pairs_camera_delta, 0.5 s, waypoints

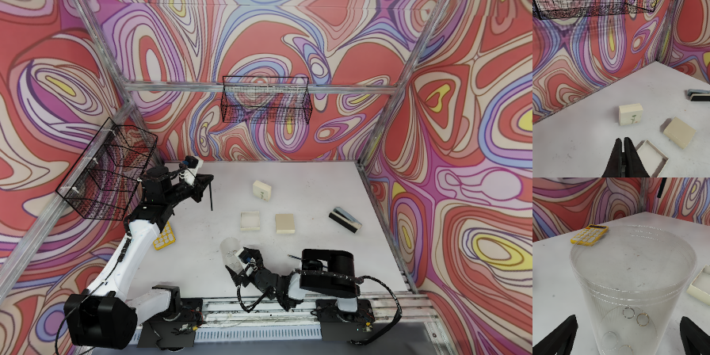R -111 309 826, -74 -36 57, 66 -56 50, 91. L -199 2 770, 63 -38 68, 76 50 -42, 5. Camera 911, 2 -65 -76

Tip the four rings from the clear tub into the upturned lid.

R: position x=-20 y=-8 z=+14 rotation rx=+0.6 ry=-0.6 rz=-0.6 grip=+1 | L: position x=+0 y=+0 z=+0 grip=-4
